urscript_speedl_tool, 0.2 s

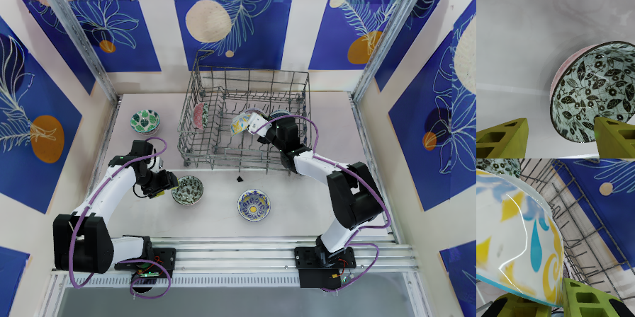R 65 762 613, -48 28 83, 53 -66 53, 6. L -260 865 383, 30 94 13, 90 -33 30, 45. Camera 960, -1 86 51, 100 1 0

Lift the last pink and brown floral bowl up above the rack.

speedl(in_tool([0.001, 0.001, -0.002, 0.00, 0.00, 0.00]), a=5) # right
rq_move(255) # right
speedl(in_tool([0.003, 0.001, -0.001, 0.01, 0.00, -0.01]), a=5) # left
rq_move(128) # left
